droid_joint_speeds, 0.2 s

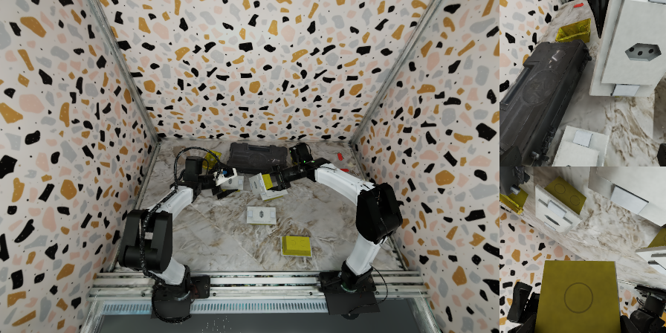R joints 23 106 78 -29 -45 97, 359 -18 156, 7 81 -59, -83 -27 -48, 57. L joints -8 91 53 -3 49 55, 371 124 164, 39 -82 -43, -91 -25 -34, 94. Camera -114 93 882, 61 -5 -79, -4 -100 3

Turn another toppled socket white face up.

[-0.04, 0.18, -0.22, 0.50, 0.05, 0.11, 0.47, -0.18, 0.19, -0.35, 1.14, 0.09, -0.26, 0.00]
